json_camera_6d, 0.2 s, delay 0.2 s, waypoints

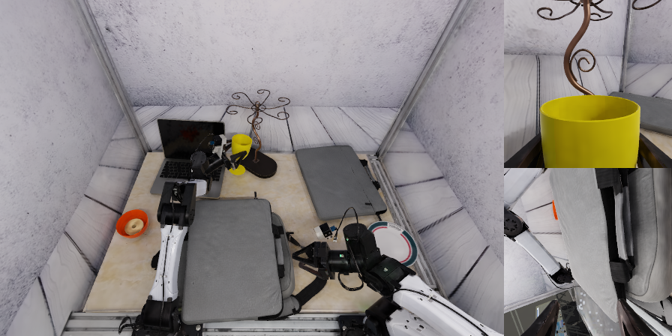R 143 272 726, -87 16 46, 43 68 59, 53. L -56 -85 1030, 83 -52 21, 53 62 -58, 78. Camera 876, 1 -66 -75
{"right": {"position": [0.143, 0.272, 0.726], "rotation": [0.214, -0.718, 0.663, 0.435, 0.677, 0.593], "gripper": 0.053}, "left": {"position": [-0.056, -0.085, 1.030], "rotation": [-0.170, -0.589, -0.790, 0.535, 0.618, -0.576], "gripper": 0.078}}

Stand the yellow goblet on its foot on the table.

{"right": {"position": [0.143, 0.273, 0.726], "rotation": [0.204, -0.715, 0.668, 0.436, 0.678, 0.592], "gripper": 0.052}, "left": {"position": [-0.051, -0.070, 1.037], "rotation": [-0.202, -0.596, -0.777, 0.464, 0.641, -0.612], "gripper": 0.078}}
